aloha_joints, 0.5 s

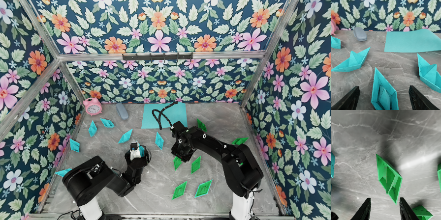R joints 36 109 79 -51 -10 67, 295 -59 75, 1 23 -97, -51 -84 -20, 40. L joints -42 103 20 60 -43 -16, 339 158 81, 96 7 -28, 7 -100 0, 73. Camera -85 -24 910, 65 4 -76, 2 -100 -3
[-0.731, 1.794, 0.349, 1.055, -0.754, -0.286, 0.79, 0.631, 1.898, 1.376, -0.897, -0.170, 1.166, 0.43]

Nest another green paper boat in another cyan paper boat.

[-0.729, 1.912, 0.339, 1.173, -0.744, -0.287, 0.70, 0.627, 1.913, 1.345, -0.854, -0.170, 1.161, 0.22]
